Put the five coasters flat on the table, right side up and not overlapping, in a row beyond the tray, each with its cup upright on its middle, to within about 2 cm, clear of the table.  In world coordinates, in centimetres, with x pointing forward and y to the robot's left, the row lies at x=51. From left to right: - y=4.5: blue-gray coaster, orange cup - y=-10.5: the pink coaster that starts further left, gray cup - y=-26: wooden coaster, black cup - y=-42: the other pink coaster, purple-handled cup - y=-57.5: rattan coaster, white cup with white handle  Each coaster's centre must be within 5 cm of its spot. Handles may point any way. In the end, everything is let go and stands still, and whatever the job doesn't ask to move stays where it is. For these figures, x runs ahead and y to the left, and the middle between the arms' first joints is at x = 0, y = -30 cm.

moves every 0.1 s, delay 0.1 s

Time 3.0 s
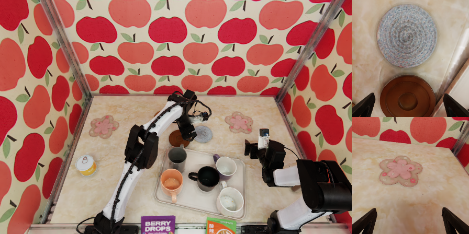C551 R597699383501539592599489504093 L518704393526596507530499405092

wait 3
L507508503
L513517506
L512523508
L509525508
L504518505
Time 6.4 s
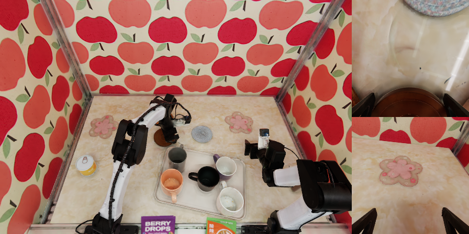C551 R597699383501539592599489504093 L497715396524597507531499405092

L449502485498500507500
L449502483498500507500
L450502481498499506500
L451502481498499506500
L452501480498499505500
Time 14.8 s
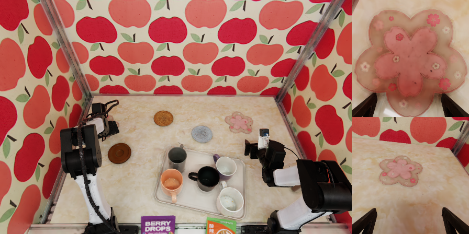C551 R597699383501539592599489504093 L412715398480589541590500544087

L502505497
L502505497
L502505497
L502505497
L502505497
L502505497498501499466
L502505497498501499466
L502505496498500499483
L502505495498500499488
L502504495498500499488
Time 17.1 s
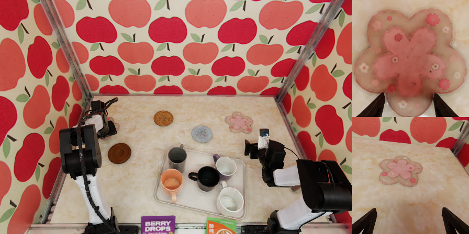C551 R597699383501539592599489504093 L413713394483593534590501543066

L496478514508499502490
L495484514507499502490
L496490512506500502490
L498495508504500501490
L498497506503499501490
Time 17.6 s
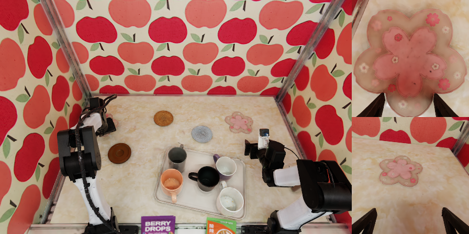C551 R597699383501539592599489504093 L413707396482591537590500543065

L498498504
L499499503
hold
hold
hold
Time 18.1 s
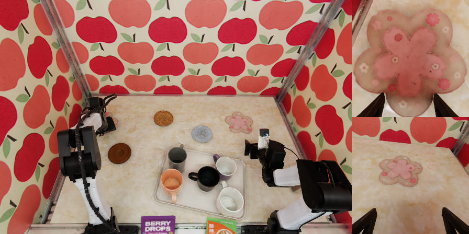C551 R597699383501539592599489504093 L412707397482590539590500543065

hold
hold
hold
hold
L508501511500504500490
L516501523500508500490
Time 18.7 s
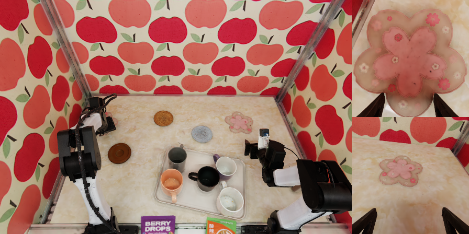C551 R597699383501539592599489504093 L412707397481590540590500543065

L527503541499514500490
L539514551496519499490
L546527551492522499490
L547533545490523499490
L541535536490521499490
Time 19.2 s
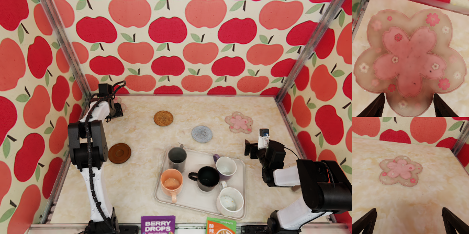C551 R597699383501539592599489504093 L421701420486586549596499529065

L536534530490519499490
L525539515490515499490
L517543503490511498490
L511545491489507498490
L508543491490505498490
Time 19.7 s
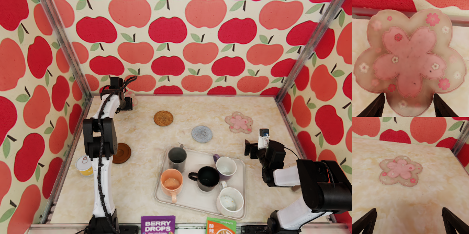C551 R597699383501539592599489504093 L431705433494586550599500512065

L506536492492504499490
L506532493493504499490
L506529494494504499490
L506529493494504498490
L506528493494503498490
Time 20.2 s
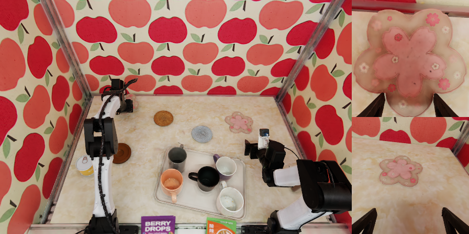C551 R597699383501539592599489504093 L431708433494588548599501511065

L506529493494503498490
L505529493494503498490
L505529494494503498490
L505527494494503499490
L503521494495502499490
L502510496
L501500498
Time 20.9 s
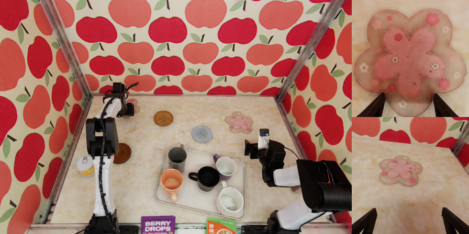C551 R597699383501539592599489504093 L432715431496590544600500509065

L502500498
L502500499
L501500499
L501500498
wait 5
L501500499500500500520
L501500499500500500520
L500500499500500500514
L497500498
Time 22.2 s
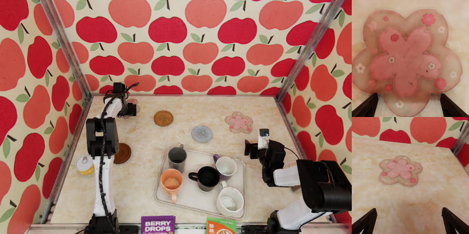C551 R597699383501539592599489504093 L433715432498590544600499507084

L497501498
L497500498
L498484498
L498468498
L520459493500505501500
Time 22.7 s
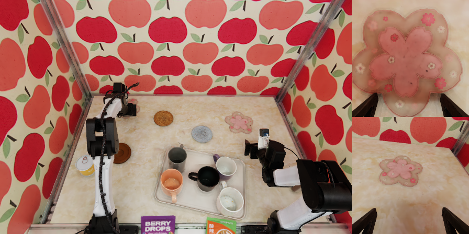C551 R597699383501539592599489504093 L433715431498590543600499507084

L540450492504512501500
L566455487508520500500
L584458485511526499500
L590463488514528498500
L589466494517528497500
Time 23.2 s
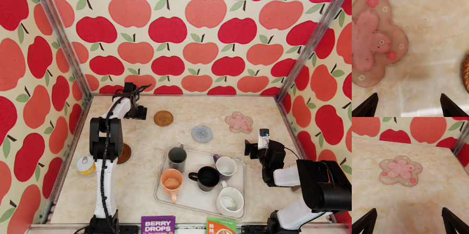C551 R597699383501539592599489504093 L454709421507592538599498487084

L586468496517528496500
L585467497517527496500
L587465497517528494505
L588464495517528493505
L589465493516528492500
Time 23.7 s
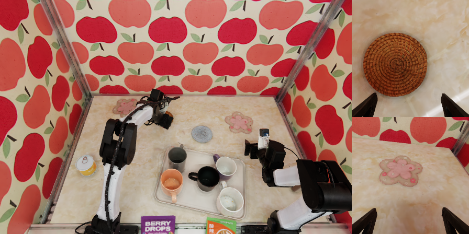C551 R597699383501539592599489504093 L489708412525589538587496451087

L590465492515528492500
L590467492514528491500
L592469493514528490500
L583483494511525491500
L572498492508522493500
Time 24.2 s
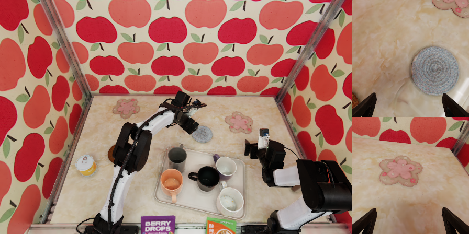C551 R597699383501539592599489504093 L524701405547582534563497422089

L549507497506515495500
L532508502505510496500
L519500508505506496500
L513492514507503495500
L511487514507502495500
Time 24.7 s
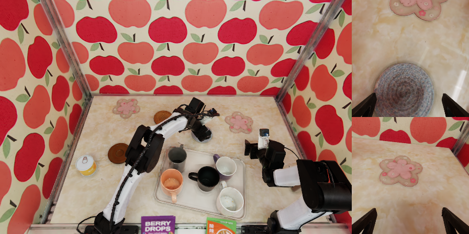C551 R597699383501539592599489504093 L540707399553581525548495413089

L510486514507501495500
L509487513506501495500
L509487513506500495500
L508489511505500496500
L505494508504500498500
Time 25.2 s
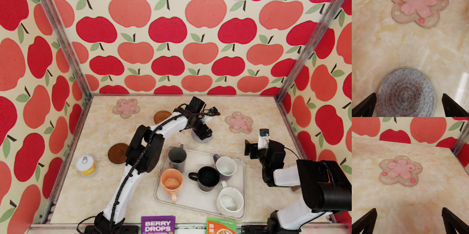C551 R597699383501539592599489504093 L541705401556578528547497412089

L502498504
L500502501
L499502500
L499502500
hold
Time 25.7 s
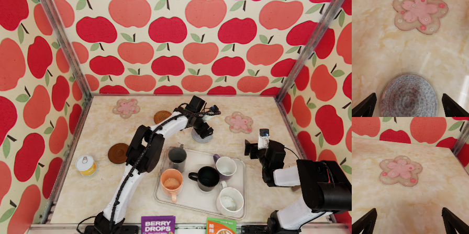C551 R597699383501539592599489504093 L542704403557576529547499412089

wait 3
L507505504
L515510507
L519517508
L517524505497500502500
L510525498497500502500
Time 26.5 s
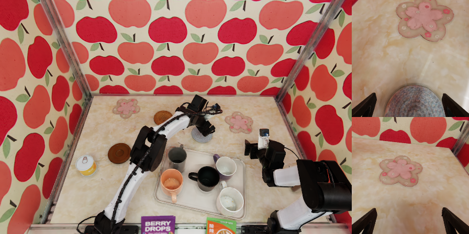C551 R597699383501539592599489504093 L546706408559575532547501412089

L504522496497499501500
L498517494497499501500
L497514497
L498512498499498499500
L498510497
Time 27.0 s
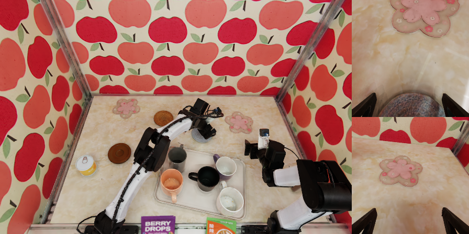C551 R597699383501539592599489504093 L548713407558576530546500411089

L499506497
hold
L500500497
L500500497
L500500497
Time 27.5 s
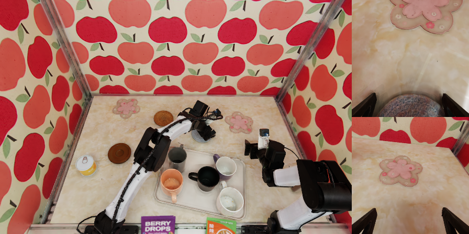C551 R597699383501539592599489504093 L548715407558575530546500411089

L498500497
L498500497
L497500496
L497500496
L497500496
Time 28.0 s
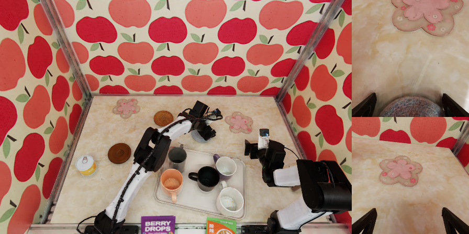C551 R597699383501539592599489504093 L549715408559574531547500412089

L497500496
L497500496
L497500497
L499500498
hold
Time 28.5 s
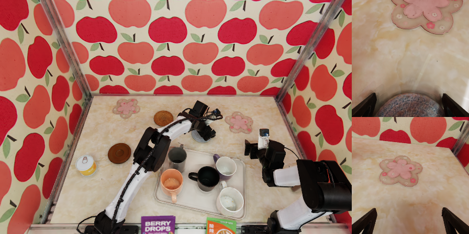C551 R597699383501539592599489504093 L548715407559575530547499412089

hold
hold
L495502499
L491503496
L487505495500501501500
L486506496500502501500
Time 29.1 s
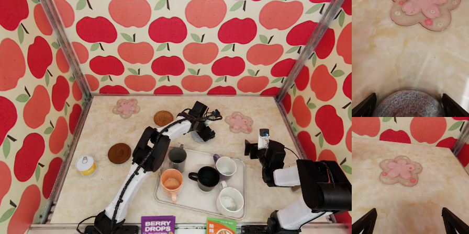C551 R597699383501539592599489504093 L547715405558576529547498412089

L482508499500504502500
L478510500500505502500
L471511500499506504500
L466512500498506506500
L460512498498507508500
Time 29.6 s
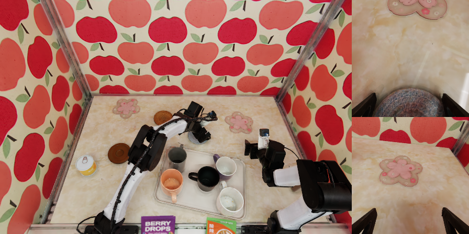C551 R597699383501539592599489504093 L541715403558577526543498410089

L456512496497508509500
L452511493497510510500
L451511492497511510500
L450511491497511510500
L451510490497511510500
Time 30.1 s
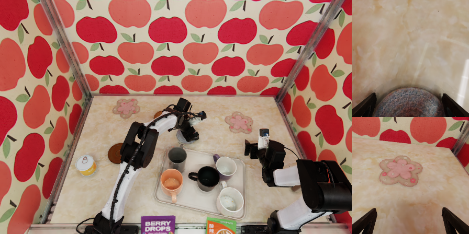C551 R597699383501539592599489504093 L526715402554582519536498407089

L452509489497512510500
L453509488497512511500
L452509487497512511500
L452509487497511511500
L451509487497511511500
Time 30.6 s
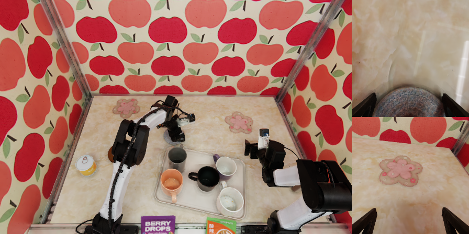C551 R597699383501539592599489504093 L509715399547587511524499403089

L451509488498511511500
L450509489498511511500
L450509489498511511500
L450509490498511511500
L450509491498511512500
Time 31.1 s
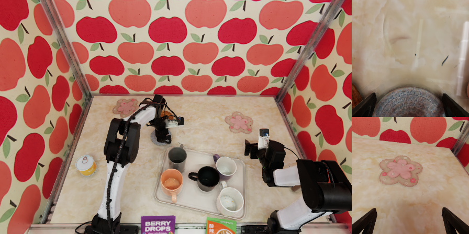C551 R597699383501539592599489504093 L493715396539592505513500401089

L449509493498511512500
L449510495498511512500
L448510499499511513500
L448510502499511513500
L448510507499512514500
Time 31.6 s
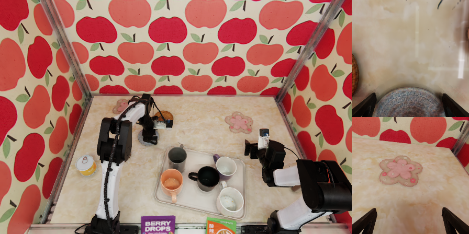C551 R597699383501540592599489504093 L476715394529596500502500400089

L451510511500512512500
L456510515501513511500
L457510515500513510500
L458510517501514510500
L458510518501513510500
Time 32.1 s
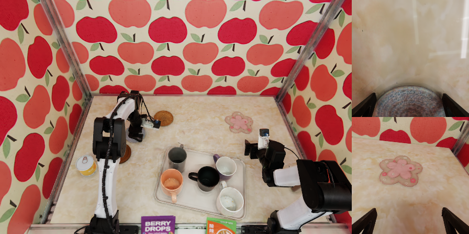C551 R597699383501540592599489504093 L458715398515599499491500400089

L459510517500513510500
L460510518500513510500
L465511515500512508500
L469511511500511507500
L481502506499508505500
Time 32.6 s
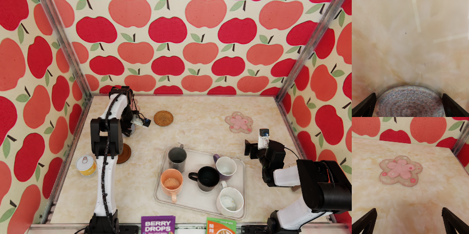C551 R597699383501540592599489504093 L443715405504600500480501402089

L491493504499506503500
L500482499499504502500
L505475492499503501500
L507477489498503500500
L507473491
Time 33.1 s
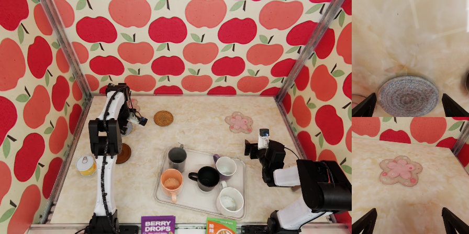C551 R597699383501540592599489504093 L440710404500600498476498403089

L506475497502502500500
L505479502504502500500
L503485505504502500500
L502489506504501500500
L502489507505501500500
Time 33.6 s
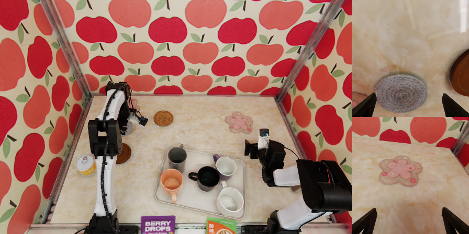C551 R597699383501540592599489504093 L441707400500600495475495403089

L502489508505501500500
L502489508505501500500
L502492507504501500500
L501496504
L500499503
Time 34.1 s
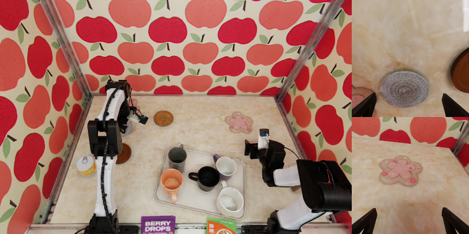C551 R597699383501540592599489504093 L442704402500600498475498403089

L500501502
L500501502
L500502501
L500502500
L500502500
L499503500
L500503500
L500503499
L500502499
L507501497498496494500
L514500494496492488500
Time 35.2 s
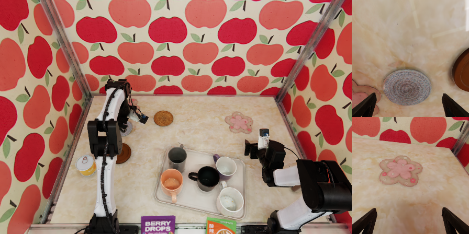C551 R597699383501540592599489504093 L442703403500600499474499403089

L527498493495485478500
L537496492493479470500
L545496498493475463500
L547495504493472459500
L550494522495472457500
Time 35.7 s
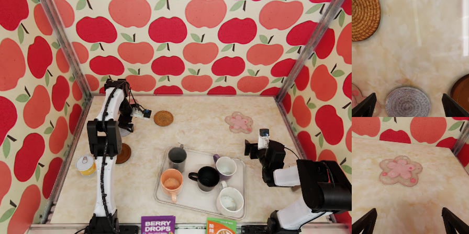C551 R597699383501540592599489504093 L452702403526597500491502400089

L552491539499472457500
L549494549502475461500
L544507550501478465500
L533518537499484474500
L523522526498489482500
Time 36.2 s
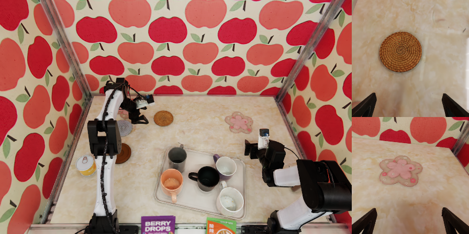C551 R597699383501540592599489504093 L466698416561578516522503402089

L516519514497494488500
L512517509498497492500
L508516505497498494500
L507516502496499495500
L506516500496499495500
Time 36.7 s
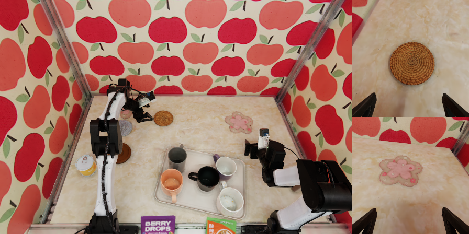C551 R597699383501540592599489504093 L470700421566572522529503404089

L506516500496500495500
L506515500496500495500
L506515499496500495500
L505512500497500496500
L503506500
